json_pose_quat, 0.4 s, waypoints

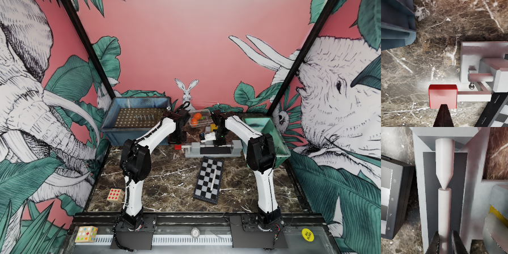R 400 -114 80, -2 12 -99, 100 2 -2, 14. L 376 114 133, 14 1 -99, 1 -100 0, 0. Camera -120 43 879, 64 0 -77, 0 -100 0
{"right": {"position": [0.400, -0.114, 0.080], "rotation": [0.048, -0.698, -0.713, -0.037], "gripper": 0.014}, "left": {"position": [0.376, 0.114, 0.133], "rotation": [0.003, -0.998, -0.007, -0.070], "gripper": 0.000}}

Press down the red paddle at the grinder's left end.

{"right": {"position": [0.402, -0.112, 0.086], "rotation": [0.048, -0.696, -0.716, -0.038], "gripper": 0.034}, "left": {"position": [0.376, 0.124, 0.223], "rotation": [-0.014, -0.994, -0.008, -0.110], "gripper": 0.002}}
